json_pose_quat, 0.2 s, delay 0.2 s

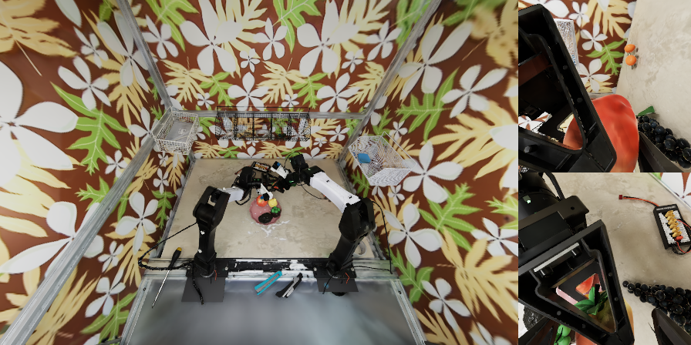R 392 -40 182, 29 61 -73, 86 -50 -8, 89. L 396 -37 170, 11 -99 -12, -13 10 -99, 58. Camera -114 60 885, 63 0 -77, 0 -100 0
{"right": {"position": [0.392, -0.040, 0.182], "rotation": [0.212, -0.814, -0.452, -0.296], "gripper": 0.089}, "left": {"position": [0.396, -0.037, 0.170], "rotation": [0.001, 0.084, -0.742, 0.665], "gripper": 0.058}}

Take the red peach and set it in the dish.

{"right": {"position": [0.391, -0.041, 0.176], "rotation": [0.215, -0.822, -0.442, -0.289], "gripper": 0.090}, "left": {"gripper": 0.017}}
